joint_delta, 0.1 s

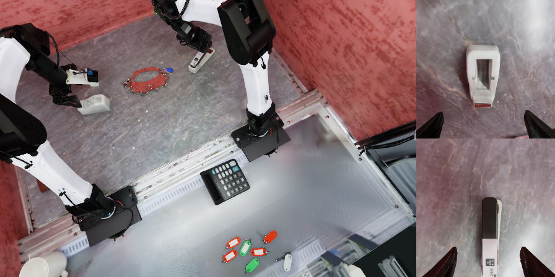R joints 17 113 88 -59 28 76, 399 -262 100, 24 -43 -87, -87 -50 1, 70. L joints -10 122 109 -78 0 95, 401 227 108, -1 1 -100, -96 28 2, 90. Camera -142 -30 714, 27 -12 -95, -47 -88 -2

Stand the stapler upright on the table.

R498487506487501499499 L500500500500500500501
